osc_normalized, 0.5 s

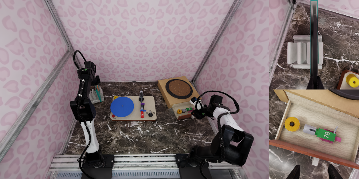R 302 -395 117, 46 14 -87, 49 -86 12, 42. L 528 392 208, 44 15 -88, 30 -95 -1, 4. Camera -115 61 888, 65 0 -76, -1 -100 -1

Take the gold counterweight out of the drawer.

[0.104, 0.129, 0.086, -0.180, 0.136, 0.477, 0.05, -0.012, -0.006, 0.005, -0.032, 0.016, -0.001, 1.00]
